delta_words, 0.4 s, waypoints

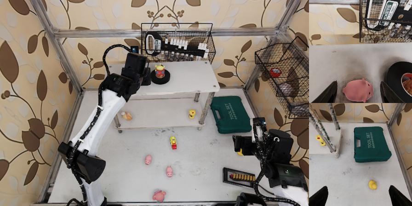R 371 661 361, 0 57 82, 100 0 0, 93. L -79 499 583, 2 51 86, 100 -1 -1, 65. Camera 882, -1 77 64, 100 2 0

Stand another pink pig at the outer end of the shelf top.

R right 0 tipaway 0 L right 21 up 27 near 56 tipaway 4 cw 12 tipright 1 open 1
